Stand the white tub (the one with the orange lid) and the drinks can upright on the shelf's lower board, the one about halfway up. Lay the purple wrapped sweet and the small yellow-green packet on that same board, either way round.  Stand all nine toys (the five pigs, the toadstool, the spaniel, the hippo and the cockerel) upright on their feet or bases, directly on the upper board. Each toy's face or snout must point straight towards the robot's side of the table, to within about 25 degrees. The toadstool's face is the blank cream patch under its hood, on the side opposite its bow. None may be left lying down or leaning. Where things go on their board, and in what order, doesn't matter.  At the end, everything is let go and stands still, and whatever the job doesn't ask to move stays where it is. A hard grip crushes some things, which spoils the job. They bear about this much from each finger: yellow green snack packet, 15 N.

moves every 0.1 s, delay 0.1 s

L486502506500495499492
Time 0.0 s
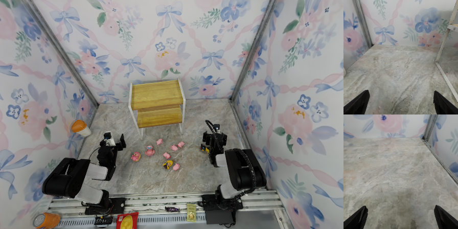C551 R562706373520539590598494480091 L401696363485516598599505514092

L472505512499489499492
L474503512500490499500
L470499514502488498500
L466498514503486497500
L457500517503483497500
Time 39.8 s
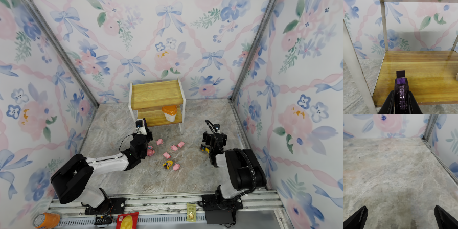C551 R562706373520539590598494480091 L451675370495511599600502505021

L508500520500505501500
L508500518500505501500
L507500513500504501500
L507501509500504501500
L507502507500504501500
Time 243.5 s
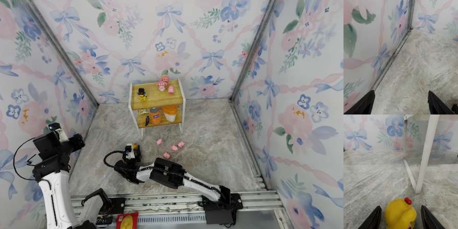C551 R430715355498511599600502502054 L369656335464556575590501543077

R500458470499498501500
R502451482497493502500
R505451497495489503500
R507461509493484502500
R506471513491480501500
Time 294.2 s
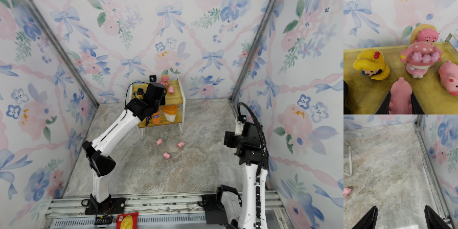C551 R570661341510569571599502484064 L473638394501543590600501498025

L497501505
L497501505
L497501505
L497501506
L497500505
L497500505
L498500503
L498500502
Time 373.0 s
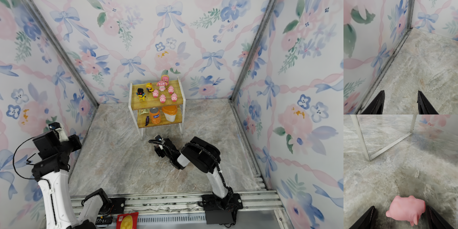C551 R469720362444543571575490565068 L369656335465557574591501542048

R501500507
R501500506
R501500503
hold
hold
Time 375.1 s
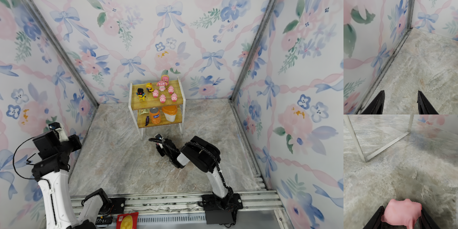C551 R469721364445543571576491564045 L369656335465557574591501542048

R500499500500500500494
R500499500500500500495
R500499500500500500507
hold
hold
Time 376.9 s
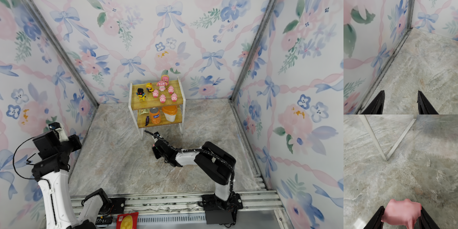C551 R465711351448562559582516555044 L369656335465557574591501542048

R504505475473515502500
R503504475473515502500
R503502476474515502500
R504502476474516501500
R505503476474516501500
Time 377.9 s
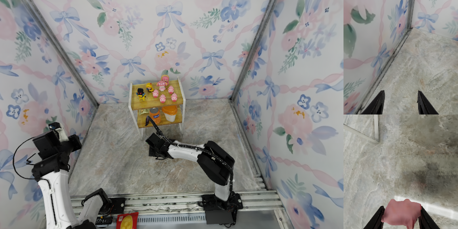C551 R463709342460586533591540505044 L369656335465557574591501542048

R507512478472518495500
R505510479472518495500
R504509479472518495500
R502509480472517495500
R502509481472517495500
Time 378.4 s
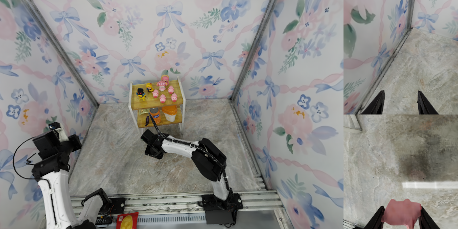C551 R460710337465593515590537477044 L369656335465557574591501542048

R501509482471517494500
R499509483471517494500
R497509483471517494500
R498510482471517494500
R499510481471516493500
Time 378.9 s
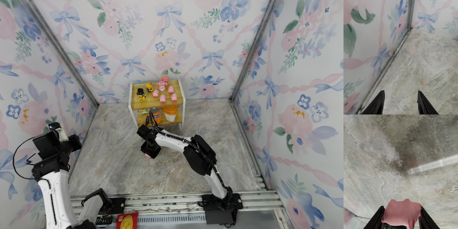C551 R454711337467594496583527451044 L369656335465557574591501542048

R500510482472516493500
R501514482475514493500
R503517482478512493500
R505516483482509493500
R506515485487506494500
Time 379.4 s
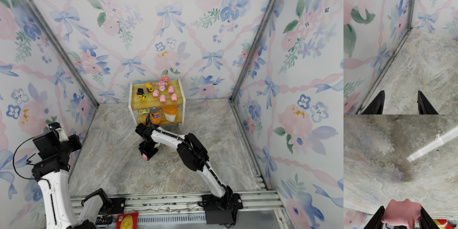C551 R450714334467592479574512434044 L369656335465557574591501542048

R507513487490504494500
R507513489493502495500
R507516489493501495500
R507518489494501495500
R507520489494501495500
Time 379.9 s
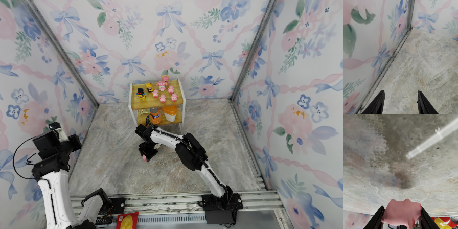C551 R450716333466591476572508431044 L369656335465557574591501542048

R509519489494501495500
R510517489494501494500
R510515489493501494500
R510514489493501494500
R510513489494501494500
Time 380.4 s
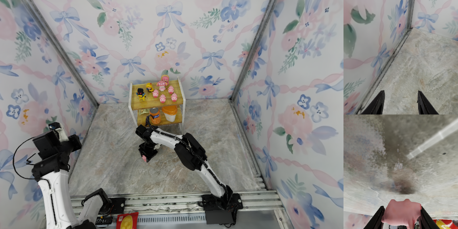C551 R449718334466591476572508431044 L369656335465557574591501542048

R510512489494501494500
R510510490494501495500
R509508491495500495500
R507505493497500497500
R504502496
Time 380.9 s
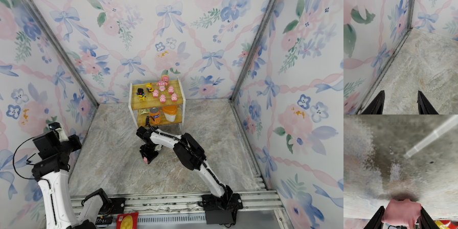C551 R451721332469591472571503430044 L369656335465557574591501542048

R502500498
R502500500
R502500501
R502500501
hold
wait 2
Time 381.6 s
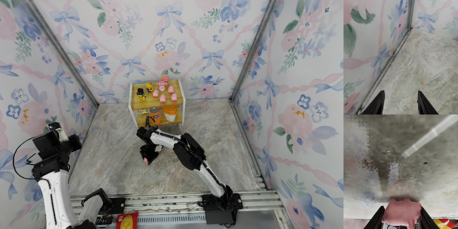C551 R451722331469590470571501430044 L369656335465557574591501542048

hold
hold
hold
R501499501500500499520
R501499501500500499520
R499498500500500500512
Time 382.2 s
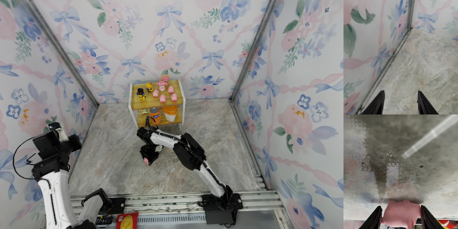C551 R453722331471591471571500430057 L369656335465557574591501542048

R496497501
R495496501
R495496501
R495497501
R495496501
R495497501
R495497501
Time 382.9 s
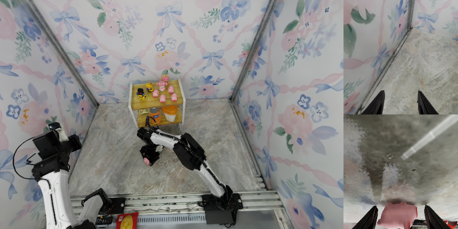C551 R453722331472592471571499430063 L369656335465557574591501542048

R496497502
R497498502
R498499501
hold
hold
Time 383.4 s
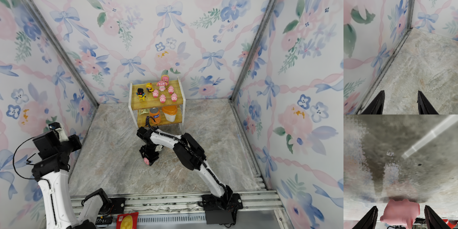C551 R452722331471591471571500430063 L369656335465557574591501542048

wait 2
R503491504
R507482507
R511471510501499500500
R515466508502498500500
R517469505507494500500
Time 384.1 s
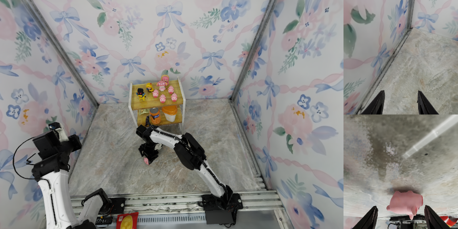C551 R452718333470591472571502430063 L369656335465557574591501542048

R516473500512490501500
R514480498517487501500
R514489497520485500500
R511495497522484500500
R509497500524483501500
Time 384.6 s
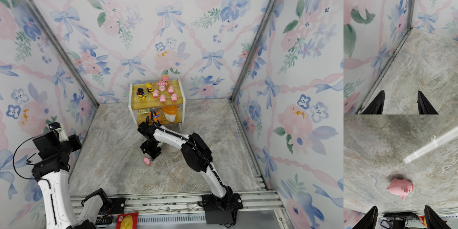C551 R456710333470594481578513439063 L369656335465557574591501542048

R508496503526483502500
R508494505527484503500
R506494507527484503500
R504494507527484503500
R503495508528484503500
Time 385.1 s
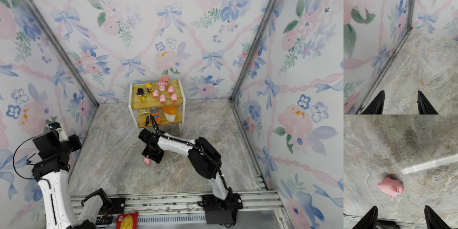C551 R461710330470596498588527461063 L369656335465557574591501542048

R502496508528484503500
R500495508528484503500
R498493509529485504500
R497493509529485504500
R496492509529485504500
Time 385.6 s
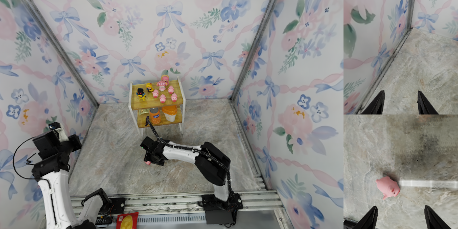C551 R462711328466592518592536488063 L369656335465557574591501542048

R494490509529485504500
R493489509529486505500
R493488508530486505500
R492487507530486505500
R491486507530486506500
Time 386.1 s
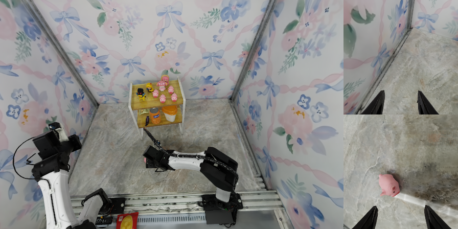C551 R462713327458584534591538517063 L369656335465557574591501542048

R490485507530487506500
R490485508530487506500
R489484508530487506500
R488485508530487507500
R488485508530487507500
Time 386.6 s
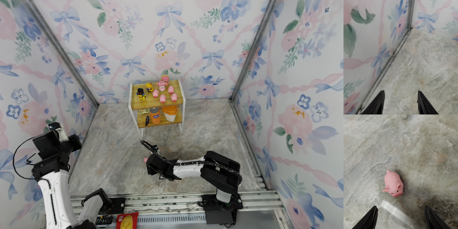C551 R461714325448571547584532545063 L369656335465557574591501542048

R489487507530487506500
R489490507530488505500
R492496506528488503500
R494497505525490503500
R495494505522491503500
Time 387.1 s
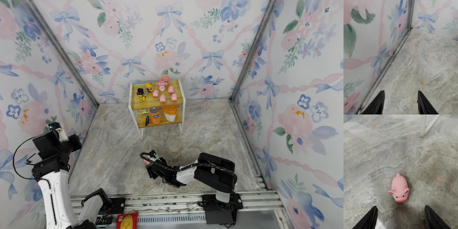C551 R459716325437555554572518566063 L369656335465557574591501542048

R496492505519493503500
R497493504517494502500
R500497503515494501500
R501498503512496501500
R502497503509498502500
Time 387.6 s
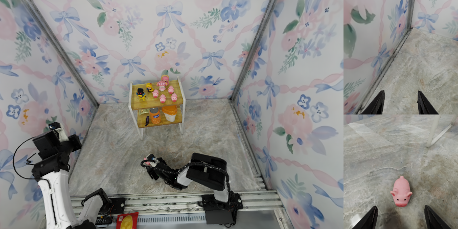C551 R458717325431546556565505576063 L369656335465557574591501542048

R501494503506499503500
R502494503505500503500
R503497502503500502500
R504499502503500501500
R503499502
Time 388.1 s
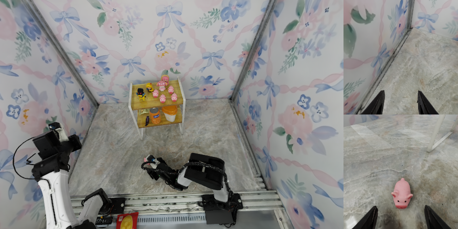C551 R458716325429542557563502578063 L369656335465557574591501542048

R501499501
hold
hold
hold
R501501501
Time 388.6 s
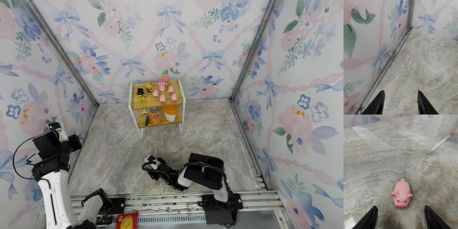C551 R458716325428540557563501578063 L369656335465557574591501542048

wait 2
R496503502499504500495
R491505504499507500495
R488506509499507500494
R485503511499506502494
R487502511499504502500
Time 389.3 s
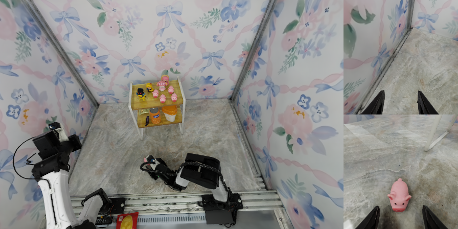C551 R456718327432541561566500575056 L369656335465557574591501542048

R489502510499503501500
R492500507
R492499507
R492500507
R491501508
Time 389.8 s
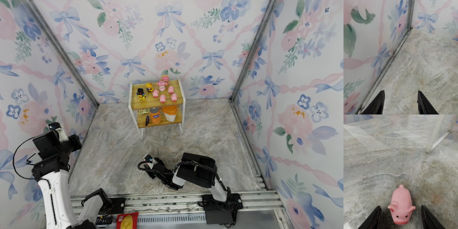C551 R453719329433541562568500574054 L369656335465557574591501542048

R491502509
R492501507
R494500504
R495498502
R495497502
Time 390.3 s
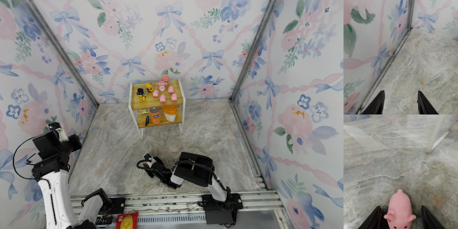C551 R452721331434541562568500573054 L369656335465557574591501542048

R495498502
R495497502
R495498501
R497500500
hold
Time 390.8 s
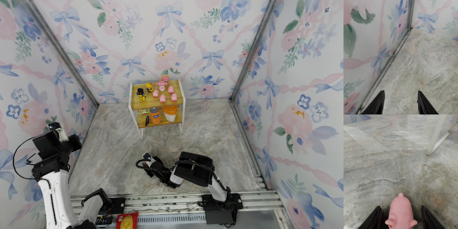C551 R451720332433541562568500573054 L369656335465557574591501542048

hold
hold
hold
R500500500500500501495
R500499500500500501495
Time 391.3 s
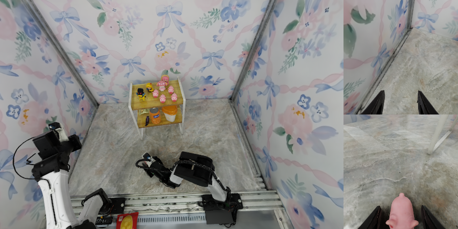C551 R451720332433541562568501573052 L369656335465557574591501542048

R500499500500500501494
R500499501501500501494
R500499500501500501494
R500499501501500501494
R500498501501500500494
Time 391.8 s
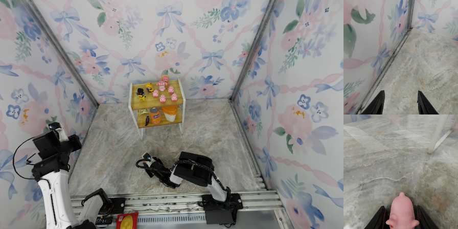C551 R451721331433541562568501573042 L369656335465557574591501542048

R500498500501500500494
R500499500500500500494
R500499500500500500494
R500499500500500500494
R500499500500500500494
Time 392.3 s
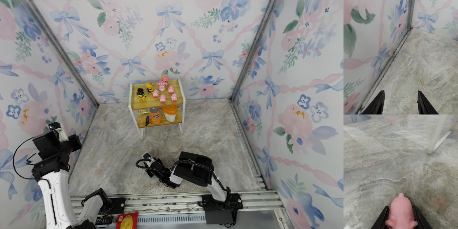C551 R450720332433541562568502573031 L369656335465557574591501542048

R500499500500500500494
R500499500500500500495
R500499500500500500495
hold
R501499500500500500507
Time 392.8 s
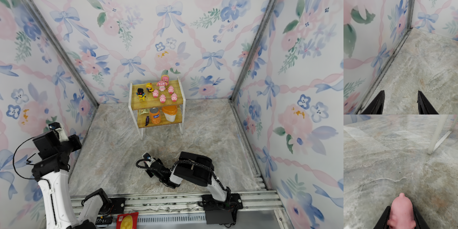C551 R450720332433541562568502573027 L369656335465557574591501542048

hold
hold
hold
R500487498
R501475496501500501500
R501457505501502500500
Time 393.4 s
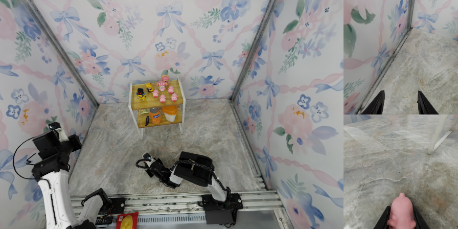C551 R451719332433541562568502573027 L369656335465557574591501542048

R502445516501505500500
R505441525500508497500
R508441530499510496500
R514445529498511494500
R517449526497511492500
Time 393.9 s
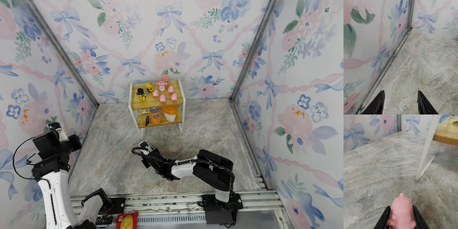C551 R449694339435536567573503569027 L369656335465557574591501542048

R519451523497511492500
R519449521497511493500
R520446519497510494500
R520443518498510495500
R521440516498510496500
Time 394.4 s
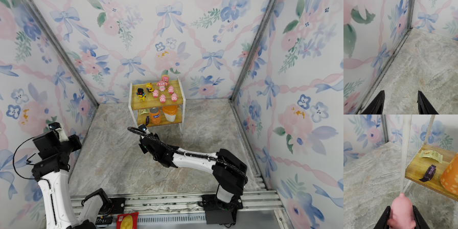C551 R453669350445538574580501559027 L369656335465557574591501542048

R522439514498510497500
R524440515498510497500
R527440516498511498500
R528446524498513498500
R526455531497515497500
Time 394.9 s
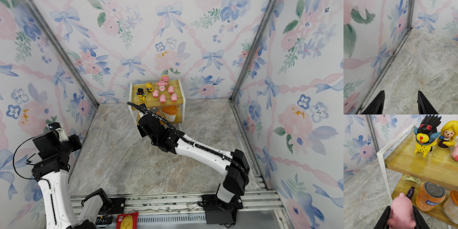C551 R459640358452535581587502550027 L369656335465557574591501542048

R519478538495515495500
R513500541493514494500
R510514535492512493500
R508519531493510494500
R507517526495509496500
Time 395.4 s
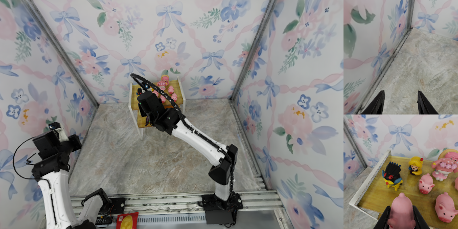C551 R464627374466536587594503535027 L369656335465557574591501542048

R507513523496507498500
R505511519497506499500
R503512513498504499500
R500514507499503499500
R498515505
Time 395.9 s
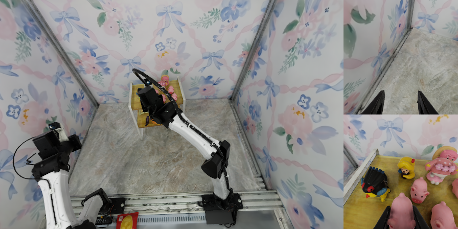C551 R466630382473539588596502528027 L369656335465557574591501542048

R497518505
R498514505
R499509505
R499505504
R500503503500502501500
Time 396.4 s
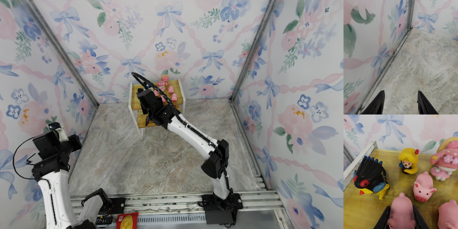C551 R465636383474541587596501528027 L369656335465557574591501542048

R500504502
R501505502
R501505502
R501505502
R501503502
R501502502
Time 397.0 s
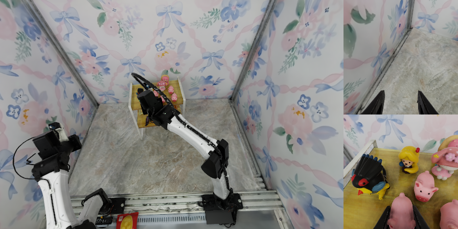C551 R465637383474541587596501528027 L369656335465557574591501542048

R501502502
R501502502
R501502501
R500501501
hold
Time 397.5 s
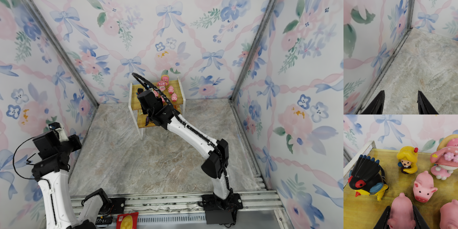C551 R465637384475541588596502527027 L369656335465557574591501542048

hold
R499501500500499499522
R499501500500499499522
R499501500499499499512
hold
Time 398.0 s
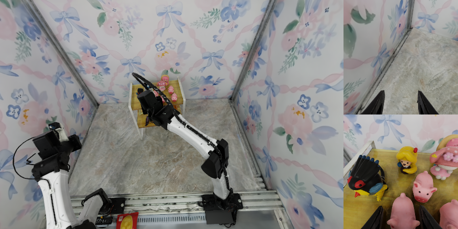C551 R465637384475540588596502527048 L369656335465557574591501542048

hold
hold
hold
hold
hold
hold
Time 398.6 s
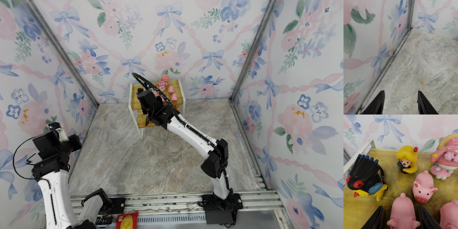C551 R465637384475541588596502527048 L369656335465557574591501542048

hold
hold
hold
R501490492
R501479483
R504471475
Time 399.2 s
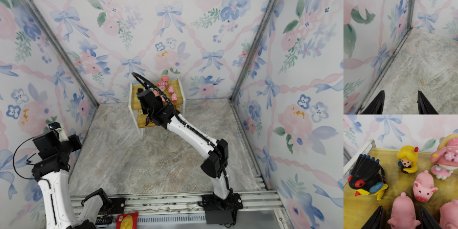C551 R465636383475542587596501527048 L369656335465557574591501542048

R507470469
R509476463
R515475459
R517474468501502502500
R519470469503503504500
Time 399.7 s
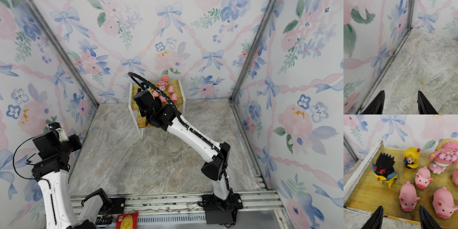C551 R465630374474544586596499530048 L369656335465557574591501542048

R518473472503503504500
R515479472502503503500
R512488477
R511492481
R512494483
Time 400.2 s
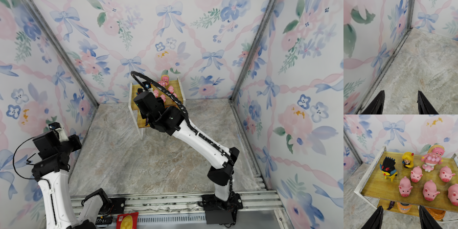C551 R468622366473541587596501529048 L369656335465557574591501542048

R511493483
R511490482
R512489483
R512489484
R512489484
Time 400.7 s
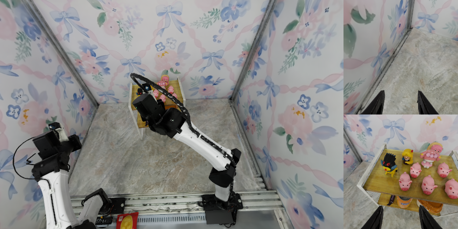C551 R469622362474542587596500529048 L369656335465557574591501542048

R511490486
R510490488
R510491491501502502500
R510491492
R509491492501502502500
